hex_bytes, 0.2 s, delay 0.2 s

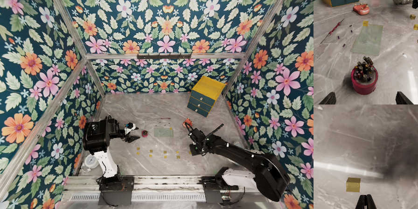R 244 857 295, -5 98 18, 98 1 19, 3. L -146 852 420, 92 35 20, 21 -1 -98, 70. Camera 906, -1 78 63, 100 1 0

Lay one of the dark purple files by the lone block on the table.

7CE8098457F47F4824FFF8008008008008008003CC
